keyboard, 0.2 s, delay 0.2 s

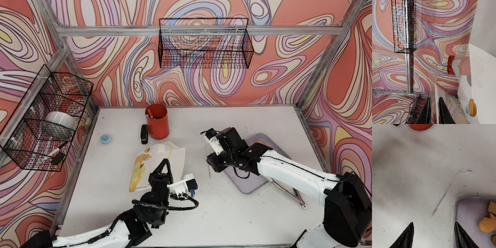R 104 744 439, -36 81 46, 81 2 59, 52. L -74 652 369, 11 -2 99, 7 100 2, 11. Camera 890, -1 77 64, 100 1 0

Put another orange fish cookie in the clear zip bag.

R> d13 f10 w5 e8 x1 L> x11
